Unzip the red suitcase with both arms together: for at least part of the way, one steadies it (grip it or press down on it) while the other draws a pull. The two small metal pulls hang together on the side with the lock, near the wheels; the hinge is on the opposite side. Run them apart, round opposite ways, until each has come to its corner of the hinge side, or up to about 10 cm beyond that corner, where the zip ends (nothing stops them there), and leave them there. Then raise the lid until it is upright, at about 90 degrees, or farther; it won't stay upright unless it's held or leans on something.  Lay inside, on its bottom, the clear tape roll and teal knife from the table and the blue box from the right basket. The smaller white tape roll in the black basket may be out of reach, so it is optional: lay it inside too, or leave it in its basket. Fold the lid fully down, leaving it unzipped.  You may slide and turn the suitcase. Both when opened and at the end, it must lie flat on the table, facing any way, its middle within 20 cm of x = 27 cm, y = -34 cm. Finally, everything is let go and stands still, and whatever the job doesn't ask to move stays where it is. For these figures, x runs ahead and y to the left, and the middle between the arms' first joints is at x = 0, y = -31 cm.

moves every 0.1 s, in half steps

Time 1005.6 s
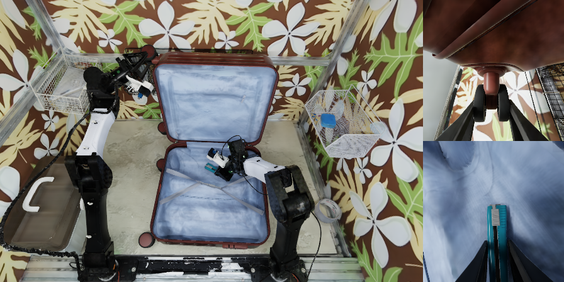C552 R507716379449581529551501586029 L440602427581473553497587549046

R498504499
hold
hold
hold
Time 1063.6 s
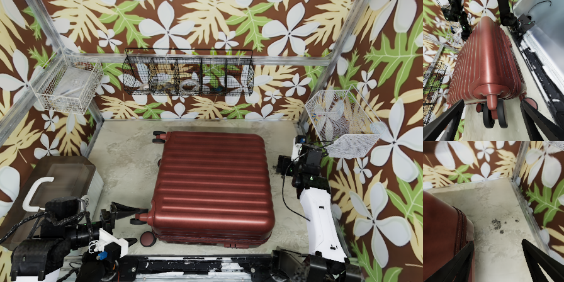C552 R578675367510567574599500486073 L444660298583548528484568429088

L509478486508508493500
L508482493505506494500
L508482493507506495500
L505484494506506496500
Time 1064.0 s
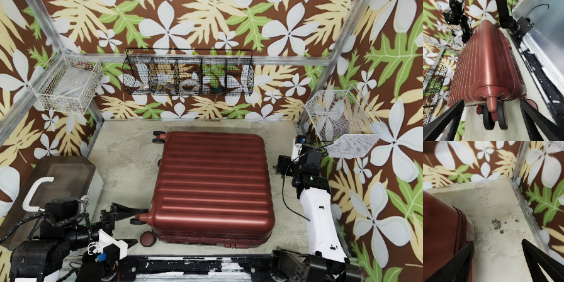C552 R578675367510567574599500486073 L445659297584547526484569429088

L504484495506504496500
L504488497
L502498496
hold
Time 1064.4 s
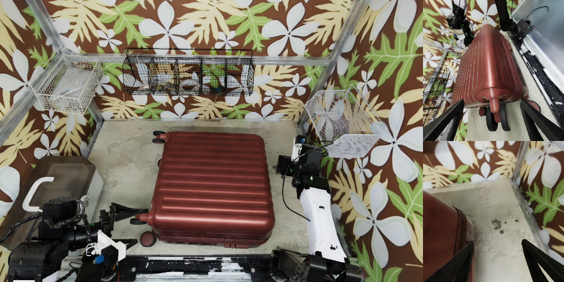C552 R578675367510567574599500486073 L445658297585545526484571431088

hold
hold
hold
hold
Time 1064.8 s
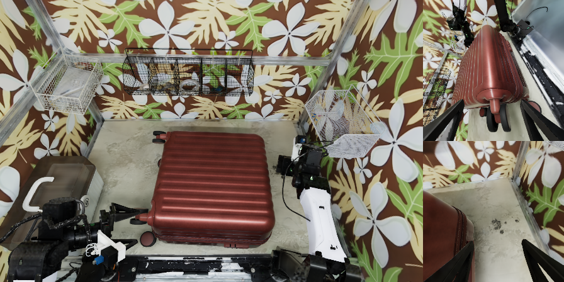C552 R578675367510567574599500486073 L445658296585545526483571432088

hold
hold
hold
hold
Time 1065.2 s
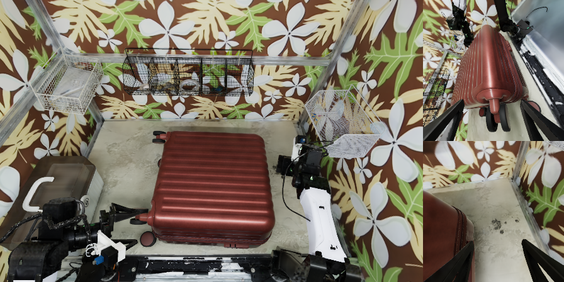C552 R578675367510567574599500486073 L445658296585545526483571432088

hold
hold
hold
hold
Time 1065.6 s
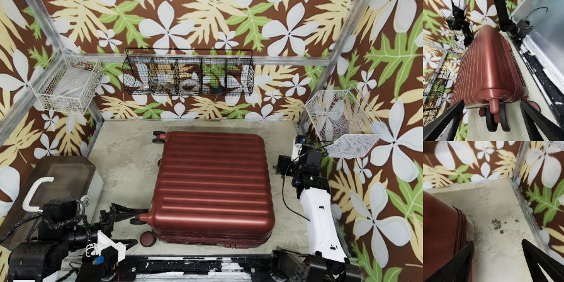C552 R578675367510567574599500486073 L445658296585545526483571432088

hold
hold
hold
hold
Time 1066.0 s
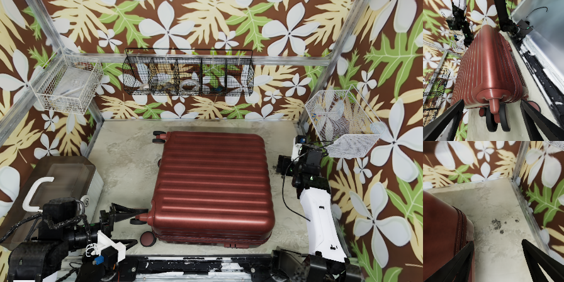C552 R578675367510567574599500486073 L445658296585545526483571432088

done
